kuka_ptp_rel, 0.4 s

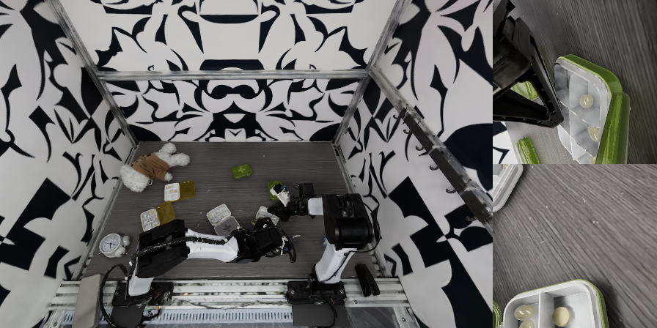R joints 1 103 40 -4 -53 -33, 313 -165 30, 22 80 -56, 77 -49 -40, 3. L joints -73 117 70 1 -39 57, 230 -138 64, 74 -33 -59, -52 27 -81, 51. Camera -117 -53 893, 62 -1 -78, -1 -100 0

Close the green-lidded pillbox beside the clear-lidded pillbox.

R: PTP_REL {A1 -0.01, A2 -0.37, A3 0.62, A4 0.63, A5 -1.40, A6 0.00}
R: GRIP(3.4)
L: PTP_REL {A1 2.55, A2 2.23, A3 5.72, A4 -2.20, A5 1.73, A6 2.27}
L: GRIP(52.1)
